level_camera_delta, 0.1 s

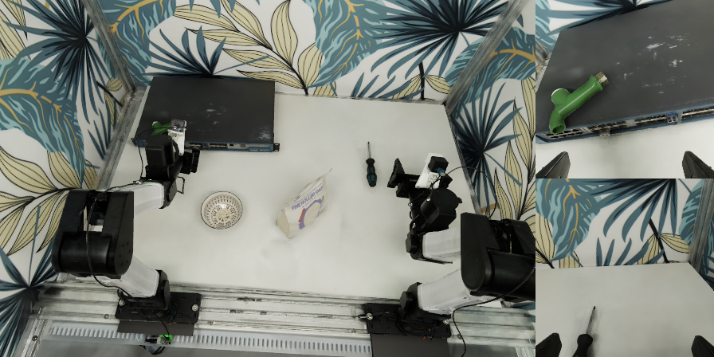R 409 722 480, 12 8 99, 99 2 -12, 93. L -239 759 562, -1 47 88, 97 22 -11, 82. Camera 869, 2 86 52, 100 -2 0

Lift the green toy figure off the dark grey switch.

L481495536471523524487
